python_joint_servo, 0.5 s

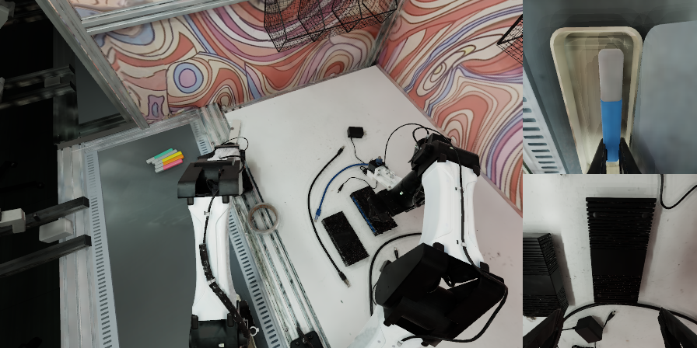R joints 40 129 119 -81 0 -50, 331 -24 89, -2 -2 -100, 100 0 -2, 90. L joints -109 131 106 -65 -1 -19, -143 -112 19, 1 1 -100, -100 1 -1, 11. Camera -62 -102 710, 18 44 -88, 92 -38 0
right.servo_j([0.700, 2.258, 2.070, -1.408, 0.007, -0.868])
right.gripper.move(0.090)
left.servo_j([-1.905, 2.292, 1.849, -1.139, -0.011, -0.324])
left.gripper.move(0.011)

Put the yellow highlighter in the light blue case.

left.servo_j([-1.903, 2.281, 1.860, -1.193, -0.010, -0.321])
left.gripper.move(0.026)
